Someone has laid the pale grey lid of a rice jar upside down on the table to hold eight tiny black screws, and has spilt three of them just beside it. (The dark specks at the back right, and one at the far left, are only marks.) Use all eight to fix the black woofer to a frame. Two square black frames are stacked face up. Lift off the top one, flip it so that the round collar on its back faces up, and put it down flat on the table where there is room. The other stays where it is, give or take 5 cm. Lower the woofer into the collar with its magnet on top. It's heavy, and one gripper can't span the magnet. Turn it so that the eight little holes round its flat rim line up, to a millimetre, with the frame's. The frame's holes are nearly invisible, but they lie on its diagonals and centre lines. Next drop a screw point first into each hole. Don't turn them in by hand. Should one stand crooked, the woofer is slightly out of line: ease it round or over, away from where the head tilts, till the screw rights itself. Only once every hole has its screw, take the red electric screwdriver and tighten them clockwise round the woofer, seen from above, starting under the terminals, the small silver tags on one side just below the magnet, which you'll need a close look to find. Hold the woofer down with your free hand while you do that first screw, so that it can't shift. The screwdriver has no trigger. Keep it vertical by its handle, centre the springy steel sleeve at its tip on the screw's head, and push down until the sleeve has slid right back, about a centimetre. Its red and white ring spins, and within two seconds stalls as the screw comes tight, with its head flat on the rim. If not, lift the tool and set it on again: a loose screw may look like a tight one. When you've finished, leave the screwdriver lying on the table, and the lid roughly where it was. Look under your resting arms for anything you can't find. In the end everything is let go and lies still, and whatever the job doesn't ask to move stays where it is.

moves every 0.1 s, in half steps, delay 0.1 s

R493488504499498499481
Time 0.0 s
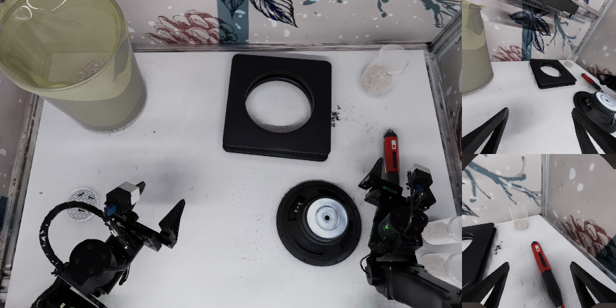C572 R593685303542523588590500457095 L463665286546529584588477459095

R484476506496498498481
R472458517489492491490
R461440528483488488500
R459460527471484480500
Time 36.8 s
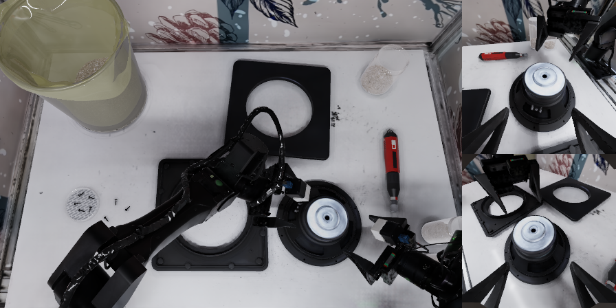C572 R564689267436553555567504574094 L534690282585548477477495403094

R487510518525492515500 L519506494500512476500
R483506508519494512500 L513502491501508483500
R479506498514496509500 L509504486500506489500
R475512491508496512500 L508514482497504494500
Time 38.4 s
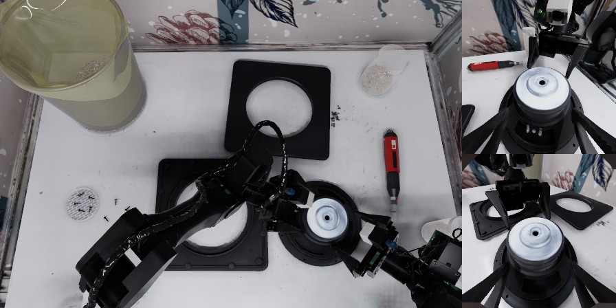C572 R559696269430540559563498577094 L540695279589536472471497404094

R493502493498500507500
R496502496
R497502497
hold
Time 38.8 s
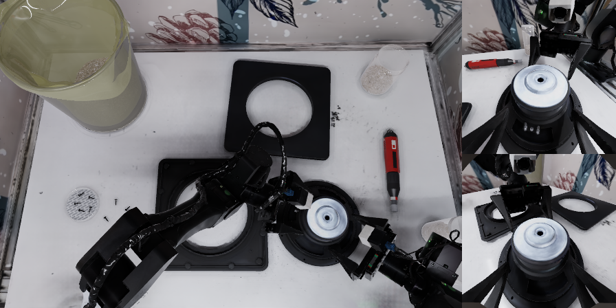C572 R558696268428539558563501578094 L540696278589537472471497404094

R503498503
hold
hold
R494498508 L509498498
R488498514 L516498494
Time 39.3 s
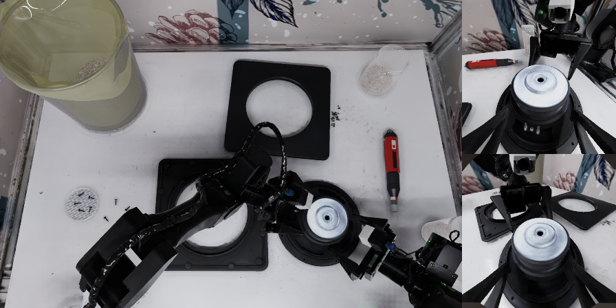C572 R558696268428538558563501577094 L540696278589537472471497404094

R488500514 L517498495
R492502515 L521500494
R496504517499504496500 L523500498
R496506517499504493500 L521498502
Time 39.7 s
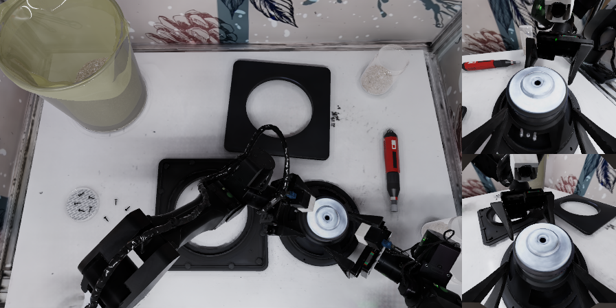C572 R555695269426537557562502579094 L541696277588536470470496405094

R496506517499504493500 L524494505
R492508515497504494500 L527492505
R492508512499504496500 L527492502
R495508510499504496500 L521492502
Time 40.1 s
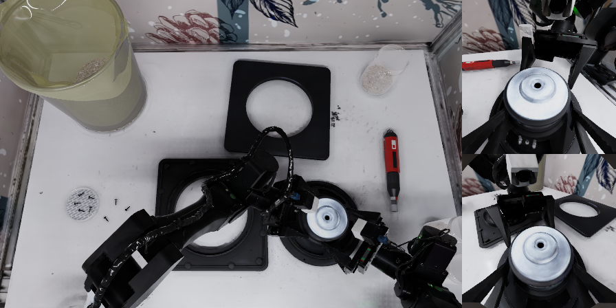C572 R554695272427538558562500578094 L544697276588537471471496405094

R497508506 L515494502
R500506503 L515494502
R500508500 L514492501
R500508500 L511494500
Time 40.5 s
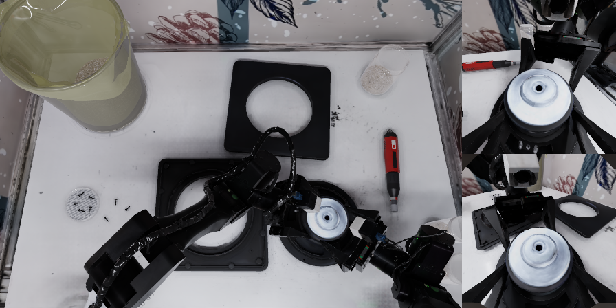C572 R553695272428537558563500578094 L545696277588537472471496404094

R500508500 L506494500
R500508500 L503496500
R500506500 L503496500
R501506499
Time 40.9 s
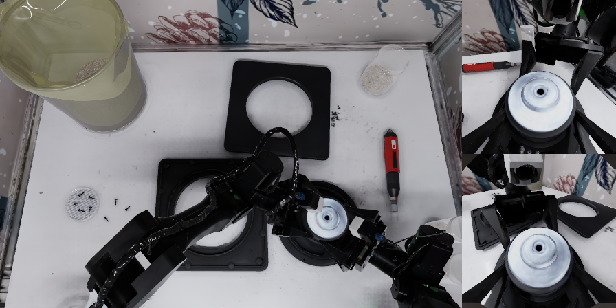C572 R553695272428538558563499578094 L546696277589537472471497404094

R501504499
R501504499
R501504499
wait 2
R500500500499500501460 L500500500501502499460
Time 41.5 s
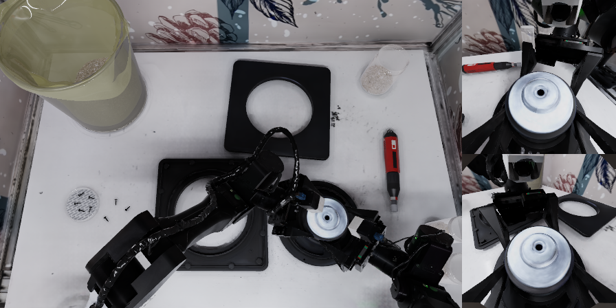C572 R553696272429539558563500578094 L546696277589537472471497404094

R500500500499500501460 L500500500501502499460
R499500499499500501460 L499500499500502500460
R499500499499500501460 L499500499500502500460
R499500499499500501460 L500500500500502500460
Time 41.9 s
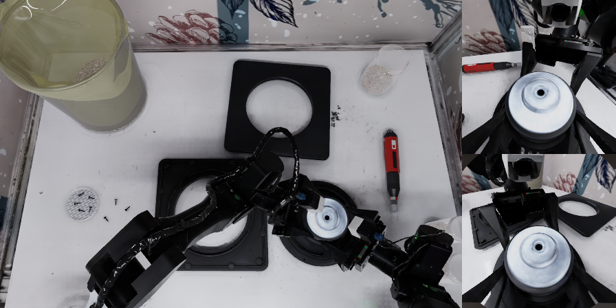C572 R553696272429539558563500577093 L546696277589537472471497404094

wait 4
R499482499501500501490 L501478499502502496490
R497462500501498501490 L504454496503504494490
R496444501504498502490 L504436496502504493490
R495428507507496505490 L504418499503504492490
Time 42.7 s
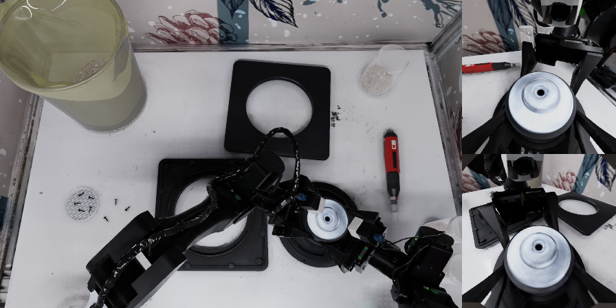C572 R553695271431542558565501576093 L546696275588537470469495405094

R494412511512492508490 L504402502506502489490
R491398517518490508490 L507386505510500488490
R491384519524488508490 L507372507515500484490
R491374525529488508490 L509360510519500480490
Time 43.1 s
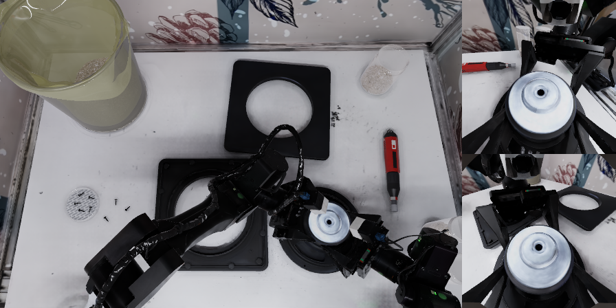C572 R553692269431546556566506575093 L546692274586538466468489406094

R489370526532486508490 L508354509521500478490
R486368526532486508490 L507352507522502477490
R461378528535480508490 L483362508524498475490
R437388529538476509490 L460372507524494475490
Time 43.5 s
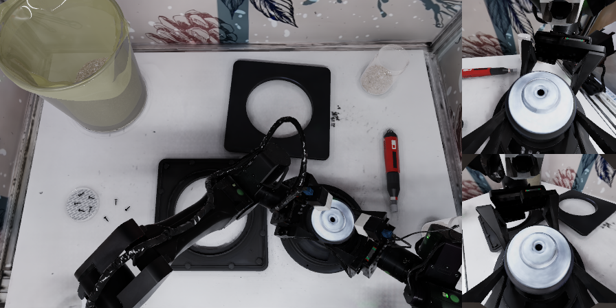C572 R553684270431546556565506576093 L545685275586538467469489406094

R412400532538472509490 L436388507524490475490
R402406533539470510490 L428396507525488474490
R421408535543474512490 L447400508527492470490
R418408538546474515490 L449400512528492469490
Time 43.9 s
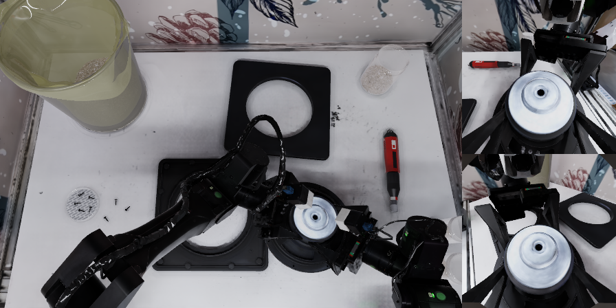C572 R542683271427547549559509580093 L534683275588540473477487404094

R412406540549474515490 L444400513532494467490
R418402538549476515490 L450398511532496467490
R412396540552476518490 L447396511532496467490
R406390543553474519490 L444392513537494466490
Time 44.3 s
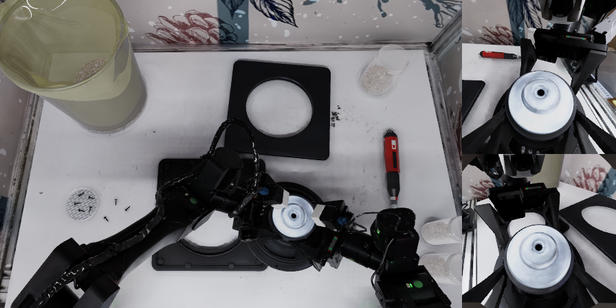C572 R532684272423548542553510584093 L524684275589541479484486402094

R412390543554476521490 L453392511537498466490
R408384544556476522490 L447390513537496466490
R401380546557476524490 L443388518538496465490
R416380542554478523490 L458388514537500466490
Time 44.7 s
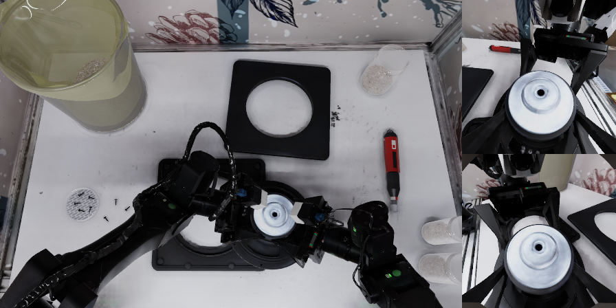C572 R520685273419547536545509589093 L512685276590542488493487401094

R432380541553482525490 L474388513537504466490
R426382538551480526490 L468392513535502467490
R401384537549476526490 L444398511532498467490
R411384536547478527490 L453398508532500467490
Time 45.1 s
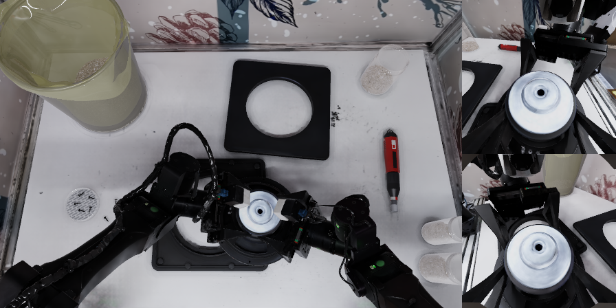C572 R512684275417546532540508591093 L504684278590542494498489401094

R428382534548482529490 L471396507534504469490
R421384532547480530490 L467400509534504469490
R398386534544476530490 L443404509532500470490
R407386532544478530490 L452406507531502472490
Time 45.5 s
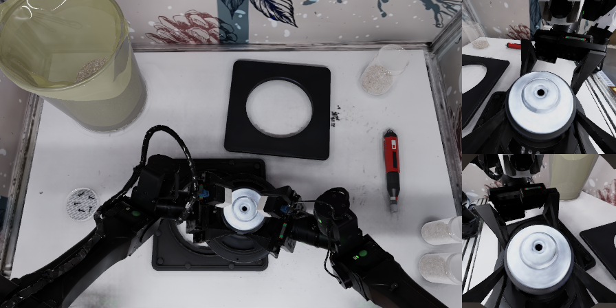C572 R504684277415545528535506594093 L496684279591541500504491401094

R427384527544482530490 L472402505531506472490
R427386524543482531490 L473406503532506473490
R411390525540478531490 L459414503529504473490
R404392526541478533490 L450416502529502473490
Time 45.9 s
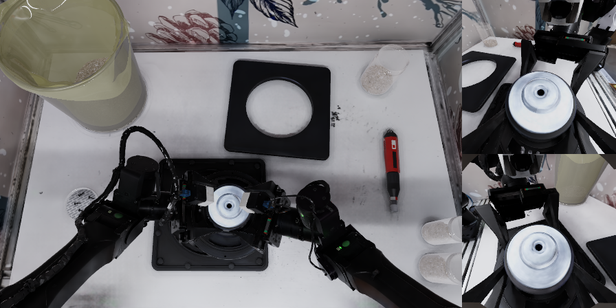C572 R498683279414544526531505595093 L489683280591541504508492401093

R417400522541480533490 L466424501529504473490
R431406520540482531490 L480432499528508474490
R441410519538484533490 L489436500528510474490
R450406519540486531490 L497430500529512476490
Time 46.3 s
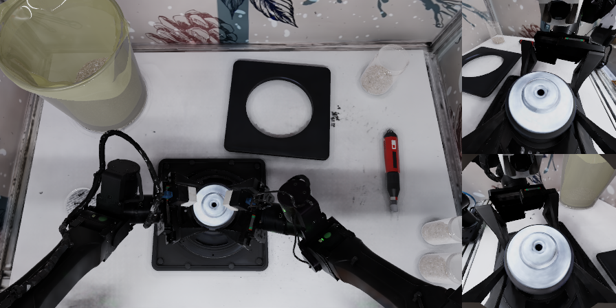C572 R490685280412543522526505596093 L482685281591541509513493401093

R455406519538488530490 L504432499528512474490
R460410518538488530490 L508434500528514474490
R461416517538488530490 L510440499528514474490
R462418518537488531490 L511442500528514474490
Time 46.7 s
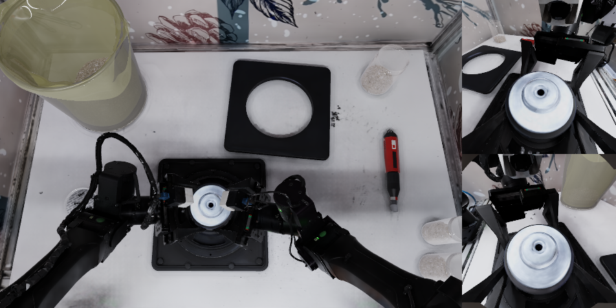C572 R489686280412543521525504597093 L481686281591541510514493401093

R464420517536490530490 L513444499528514474490
R465418516536490530490 L514442501526516476490
R467412517536490530490 L514436501526516476490
R467408517536490530490 L514432501526516476490
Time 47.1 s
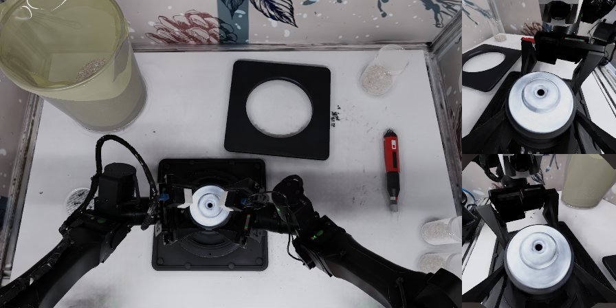C572 R489688280412543521525504597093 L480688281591541511515493401093

R467406517537490531490 L514430501526514476490
R467406517537490531490 L514430501526514476490
R467406517537490531490 L514430501526514476490
R468408516536490530490 L514432498526516476490
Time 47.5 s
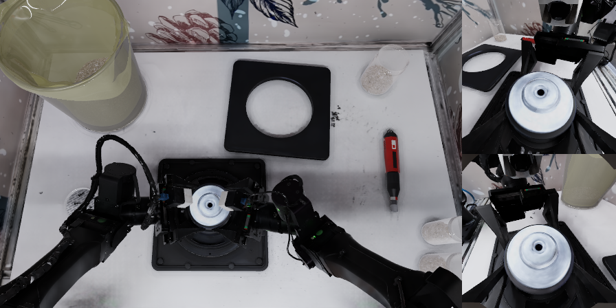C572 R489688280412542521525503597093 L480688281591540511515495401093

R468410513534490528490 L514436498524514478490
R470416509532490525490 L514442495519514480490
R471420507529490525490 L516446491518514481490
R471422507527490524490 L516448491518514481490
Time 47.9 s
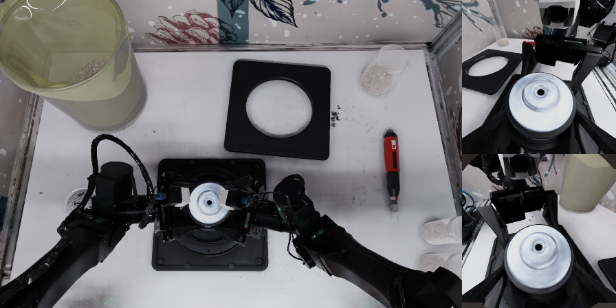C572 R489687281411540522525501597093 L480686282592538512514497401093

R471422507527490524490 L516448491516514482490
R470424506527490524490 L516448491516514482490
R470422506527490524490 L516448491516514482490
R469428504527490524490 L515454489516514479490
R467434503527490521490 L515460486516514479490
